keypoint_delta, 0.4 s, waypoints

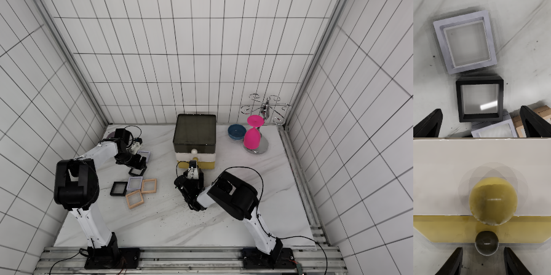R -63 862 509, 3 35 94, 100 1 -3, 50. L -364 841 534, 8 97 24, 96 -1 -28, 91. Camera 902, 0 76 65, 100 0 0

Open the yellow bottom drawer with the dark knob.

R503503511499500499499501500 L500501500505499499496499501
